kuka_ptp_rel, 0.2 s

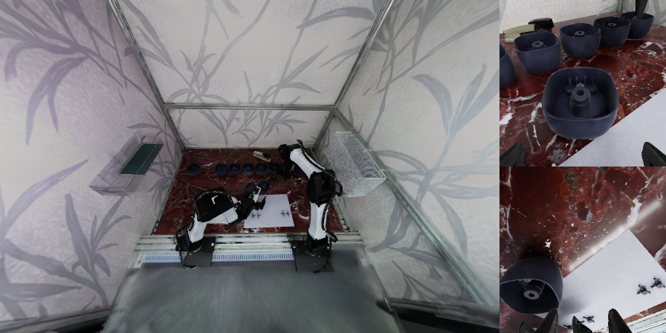R joints 17 120 107 -83 -7 58, 358 -168 127, -12 9 -99, -65 -76 1, 37. L joints -59 115 32 62 -29 -8, 286 -26 60, 83 -47 -31, -50 -87 -1, 93. Camera -140 32 867, 63 0 -78, 3 -100 2

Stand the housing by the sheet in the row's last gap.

R: PTP_REL {A1 -0.04, A2 -0.33, A3 -0.05, A4 -0.18, A5 0.10, A6 -0.02}
R: GRIP(22.2)
L: PTP_REL {A1 0.17, A2 0.24, A3 0.38, A4 -0.08, A5 0.28, A6 0.13}
L: GRIP(93.4)
